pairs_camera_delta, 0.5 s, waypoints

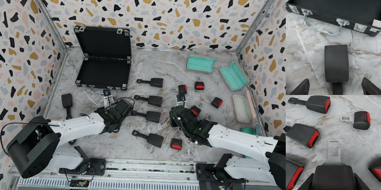R 165 81 818, -10 -31 95, 99 -13 7, 51. L -160 60 844, -25 -29 93, 95 -25 18, 74. Camera 823, 0 -51 -86

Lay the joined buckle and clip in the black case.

R: position x=+0 y=+0 z=+0 rotation rx=+0.0 ry=-0.1 rz=+0.0 grip=-41 | L: position x=-3 y=+0 z=+49 rotation rx=+2.1 ry=-0.7 rz=-0.4 grip=+2
